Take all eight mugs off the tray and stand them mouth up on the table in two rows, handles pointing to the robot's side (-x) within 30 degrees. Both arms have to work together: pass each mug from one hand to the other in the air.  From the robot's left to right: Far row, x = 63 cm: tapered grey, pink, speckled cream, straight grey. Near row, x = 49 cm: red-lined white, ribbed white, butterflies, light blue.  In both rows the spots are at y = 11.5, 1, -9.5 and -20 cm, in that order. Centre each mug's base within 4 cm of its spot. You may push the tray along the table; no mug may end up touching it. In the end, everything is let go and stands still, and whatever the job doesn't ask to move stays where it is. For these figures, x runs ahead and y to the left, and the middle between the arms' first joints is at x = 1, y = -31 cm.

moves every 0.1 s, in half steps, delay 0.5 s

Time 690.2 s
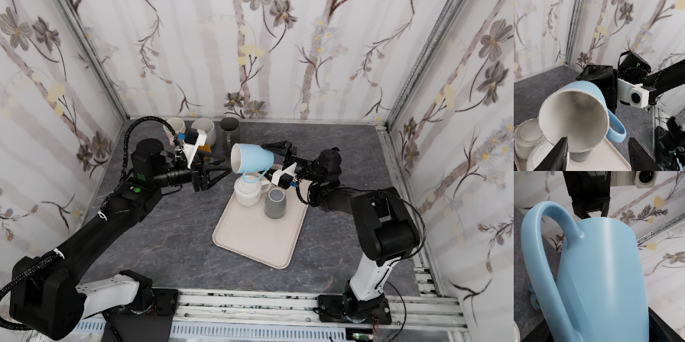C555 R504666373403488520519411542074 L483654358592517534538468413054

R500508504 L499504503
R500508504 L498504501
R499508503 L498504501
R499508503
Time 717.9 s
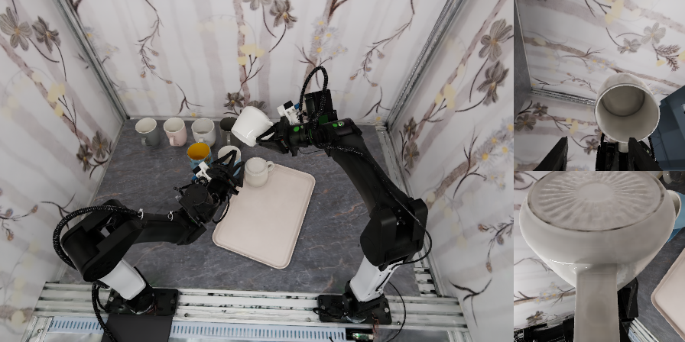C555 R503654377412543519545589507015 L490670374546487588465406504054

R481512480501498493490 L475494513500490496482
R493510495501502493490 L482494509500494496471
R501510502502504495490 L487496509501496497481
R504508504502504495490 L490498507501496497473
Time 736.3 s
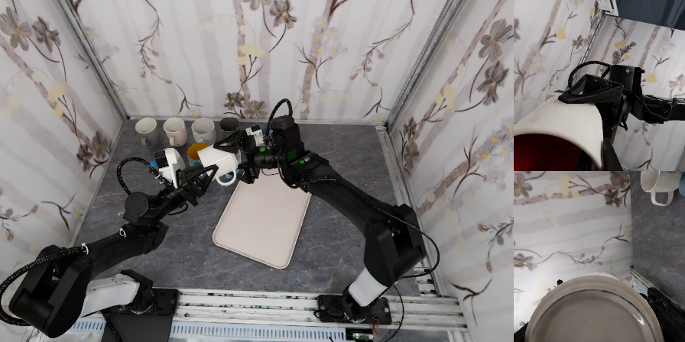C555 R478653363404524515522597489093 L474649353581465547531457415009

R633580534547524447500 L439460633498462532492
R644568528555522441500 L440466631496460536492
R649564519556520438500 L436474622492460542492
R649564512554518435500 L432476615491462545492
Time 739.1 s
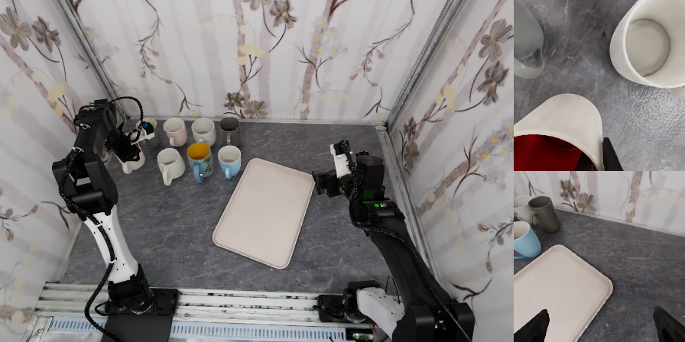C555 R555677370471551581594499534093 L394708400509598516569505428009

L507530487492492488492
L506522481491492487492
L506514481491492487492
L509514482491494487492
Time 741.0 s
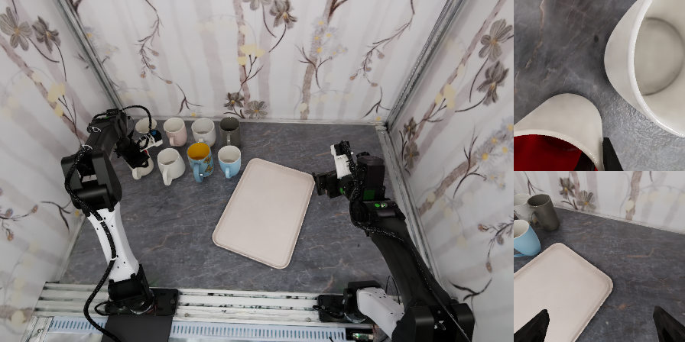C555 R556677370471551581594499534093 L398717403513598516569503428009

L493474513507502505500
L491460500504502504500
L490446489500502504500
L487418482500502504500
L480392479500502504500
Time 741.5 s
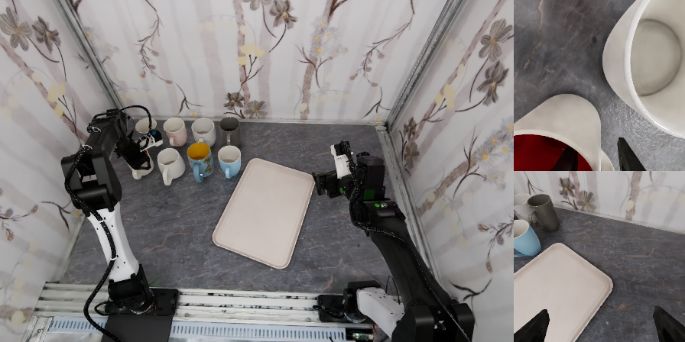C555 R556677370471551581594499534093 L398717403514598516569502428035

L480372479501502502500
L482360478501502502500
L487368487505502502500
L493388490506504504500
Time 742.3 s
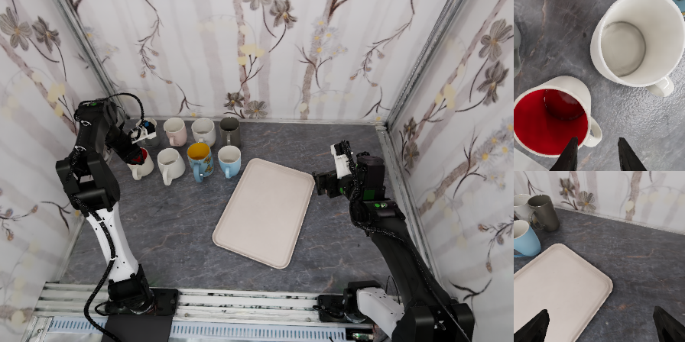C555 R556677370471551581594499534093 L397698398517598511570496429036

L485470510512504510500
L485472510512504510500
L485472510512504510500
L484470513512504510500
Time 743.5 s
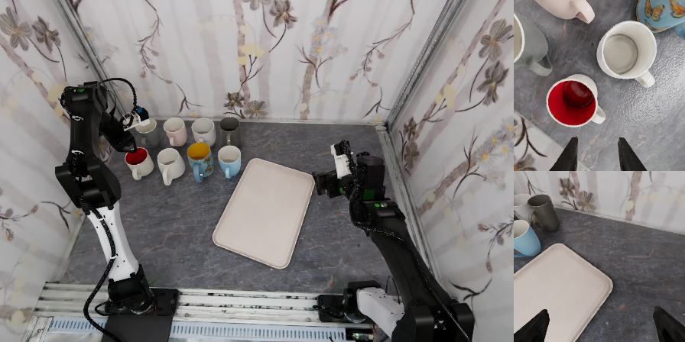C555 R556677370471551581594499534093 L396688399515598514569500427036

L500488500
L502490499
L502494499
hold
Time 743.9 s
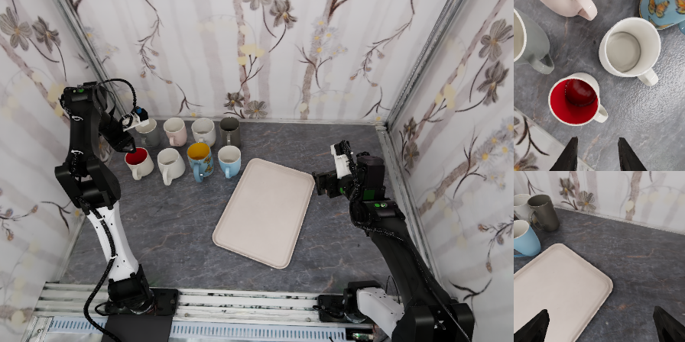C555 R556677370471551581594499534093 L396688399514598515569501427036

hold
hold
hold
hold
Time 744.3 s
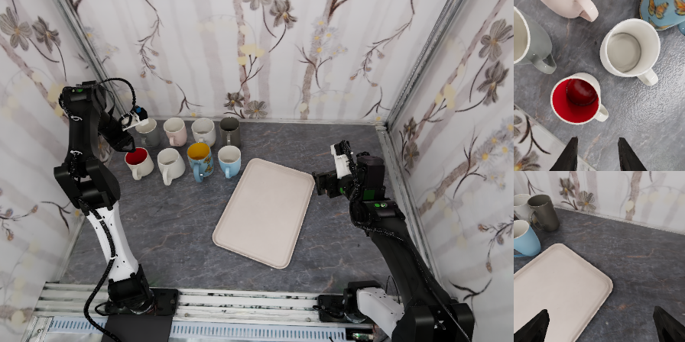C555 R556677370471551581594499534093 L396687399514598516569502427036

hold
hold
hold
hold
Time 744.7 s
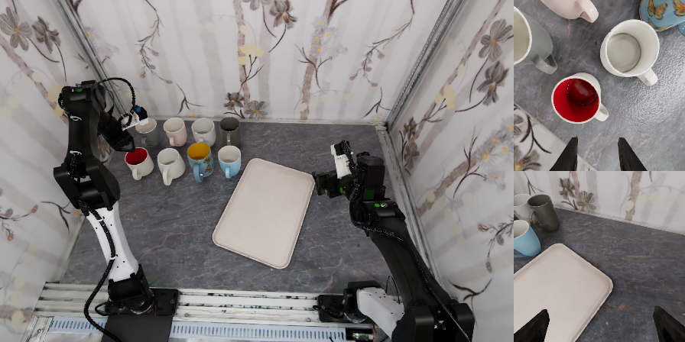C555 R556677370471551581594499534093 L396686399514598516569502427036

hold
hold
hold
hold
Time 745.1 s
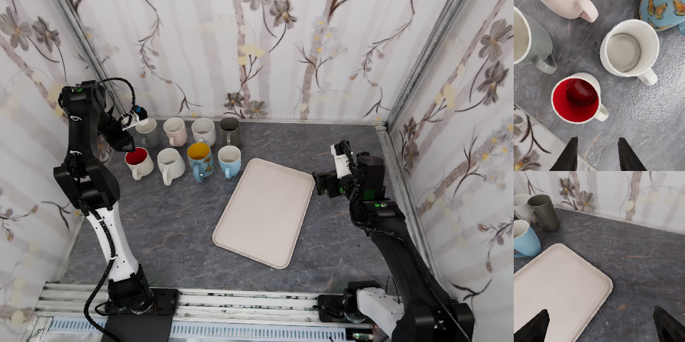C555 R556677370471551581594499534093 L396687399514598516569502427036

hold
hold
hold
hold
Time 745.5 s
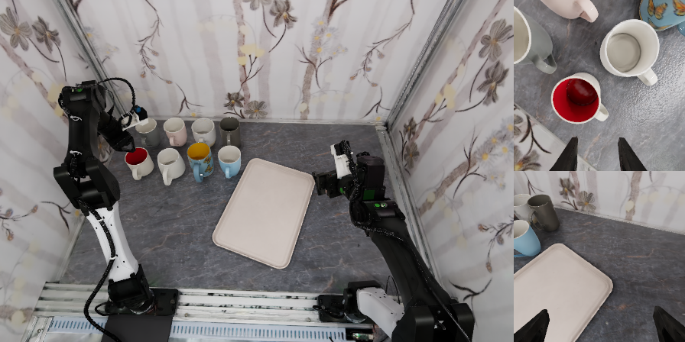C555 R556677370471551581594499534093 L396687399514598516569502427036

done
